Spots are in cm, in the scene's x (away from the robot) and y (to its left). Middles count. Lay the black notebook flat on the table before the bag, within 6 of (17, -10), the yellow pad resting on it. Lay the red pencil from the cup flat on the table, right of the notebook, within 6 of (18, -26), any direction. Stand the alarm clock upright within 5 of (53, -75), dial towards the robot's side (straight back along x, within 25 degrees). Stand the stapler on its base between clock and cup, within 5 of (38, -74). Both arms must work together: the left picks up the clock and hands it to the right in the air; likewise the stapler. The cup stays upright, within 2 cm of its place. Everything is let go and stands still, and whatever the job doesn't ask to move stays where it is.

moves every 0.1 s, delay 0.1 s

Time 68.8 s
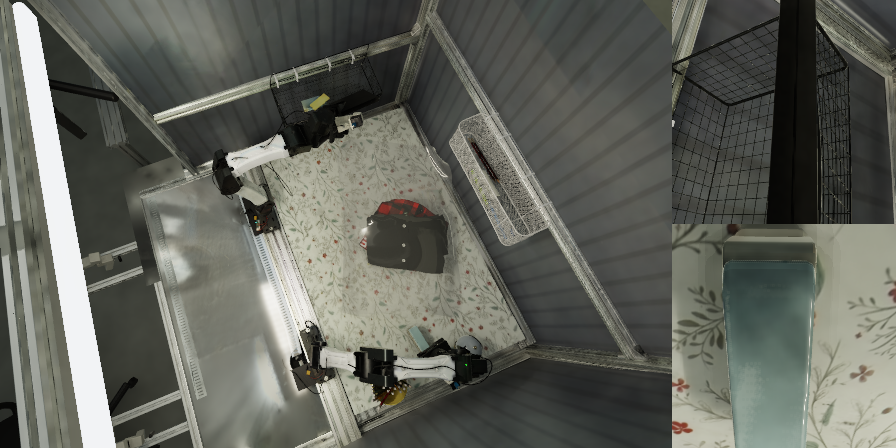C573 R576824229490598514413498451060 L509758431557531576530578446058

R498481498 L510501507
R498482498 L510502506
R499482498 L510503506
R499482498500501497500 L509502505
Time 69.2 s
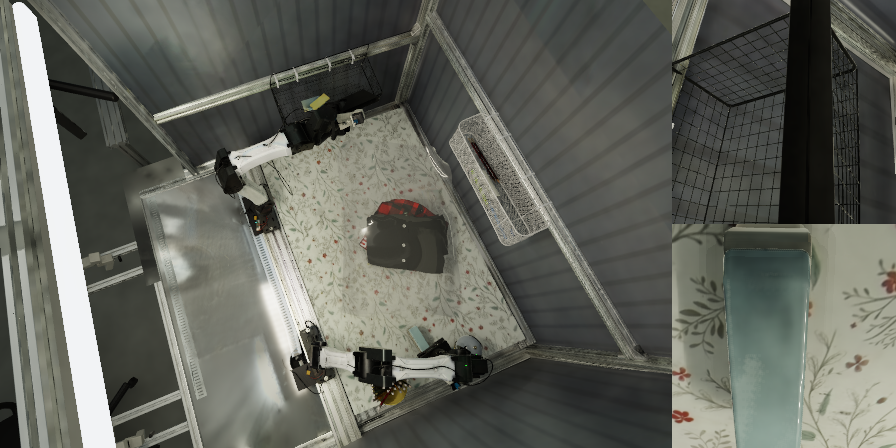C573 R576821229490599514413499450060 L511759434556531576531578445058

R499484498 L508501503
R499485498 L507500501
R499487498 L506499500
R499489498 L506499500
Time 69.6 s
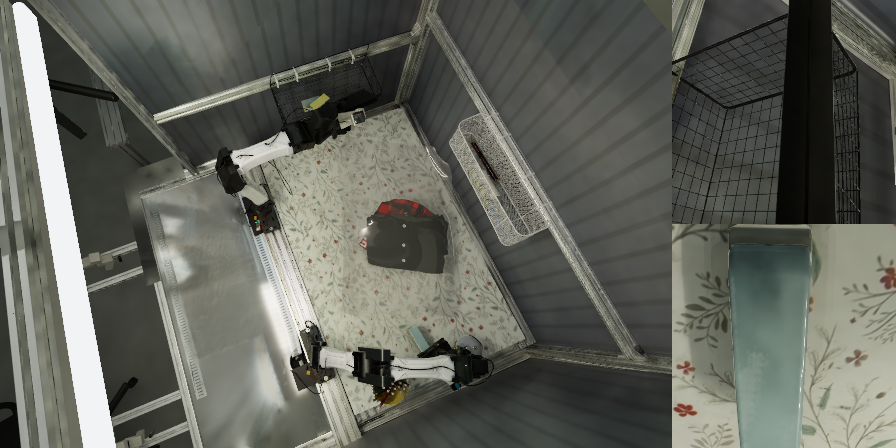C573 R576820229492599514413500450060 L512759435557531576531578445058

R499489498 L506500500
R499489498 L505500500
R499490498 L504500500
R500492498 L503500500
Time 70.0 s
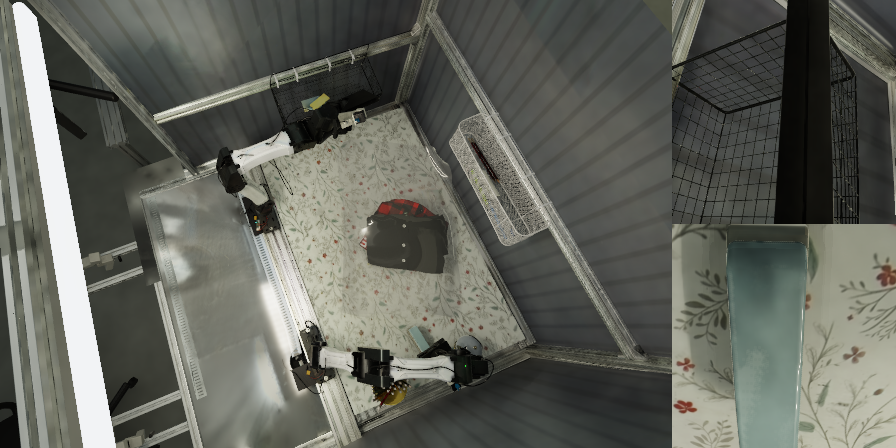C573 R576819229492599514413500451060 L512759435557531576531577445058

R500496499
hold
hold
R500502500
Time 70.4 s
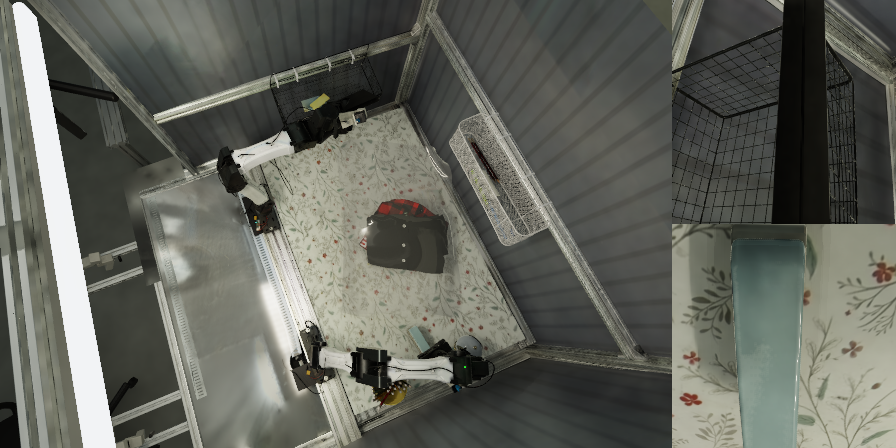C573 R576817228493599514413501451060 L513759435558531575530577445058

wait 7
L499500500500499501460
L499500500500499501460
L500500500500500501461
L499501499500500501481
